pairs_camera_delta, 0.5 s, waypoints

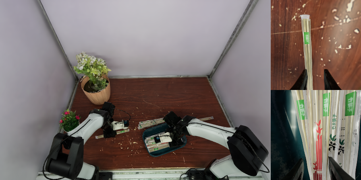R 203 313 855, -15 65 75, -19 -76 62, 41. L -135 263 867, 17 59 79, 22 76 -61, 28. Camera 896, -1 -62 -78

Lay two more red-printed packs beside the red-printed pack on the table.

R: position x=+0 y=+0 z=+1 grip=-41 | L: position x=+0 y=-1 z=+0 rotation rx=+0.1 ry=+0.0 rz=+0.0 grip=-1
